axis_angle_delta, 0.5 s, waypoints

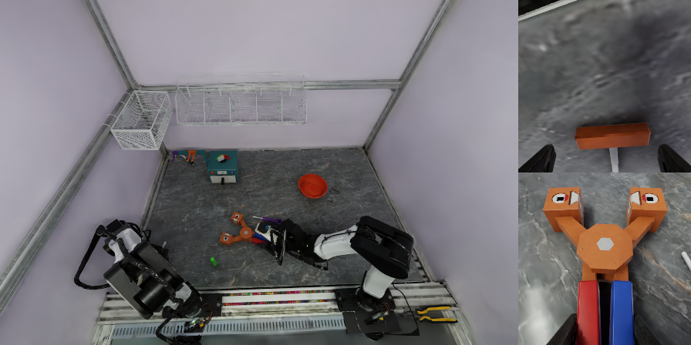R 218 53 27, 33 74 -58, 91 -41 0, 41. L 158 465 37, 9 -1 -100, 28 96 1, 83. Camera -106 77 873, 63 -2 -78, -3 -100 0

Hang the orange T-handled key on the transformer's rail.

right position: -0.1 -0.1 -0.2; rotation: -0.87 0.39 -0.30 1.3; gripper: 0.0
left position: 0.3 0.5 -1.5; rotation: 0.87 -0.49 -0.07 1.2; gripper: 8.4
